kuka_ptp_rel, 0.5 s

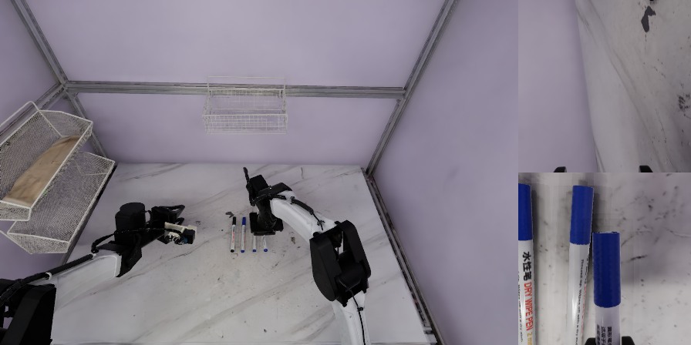R joints 28 124 102 -58 -1 21, 403 -86 51, 13 8 -99, 12 -99 -7, 12. L joints -9 89 42 19 19 94, 421 181 130, 77 -46 -44, -43 14 -89, 36. Camera -43 -49 823, 68 -3 -73, -1 -100 2

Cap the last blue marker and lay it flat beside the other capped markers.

R: PTP_REL {A1 0.13, A2 1.15, A3 -2.55, A4 4.15, A5 0.71, A6 1.34}
R: GRIP(0.0)
L: GRIP(36.4)
